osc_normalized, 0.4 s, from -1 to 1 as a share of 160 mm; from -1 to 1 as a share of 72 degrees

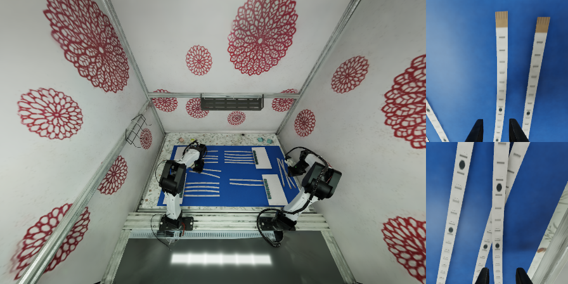R 302 -503 37, 0 -1 -100, 17 -99 1, 23. L 334 188 44, -2 1 -100, 99 -15 -2, 23. Camera -94 83 881, 65 0 -76, 0 -100 0

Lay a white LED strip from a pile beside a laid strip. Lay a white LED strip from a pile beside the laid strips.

[-0.016, 0.010, -0.062, 0.001, 0.001, 0.000, 0.50, -0.004, -0.001, -0.099, 0.002, 0.002, 0.000, 0.50]
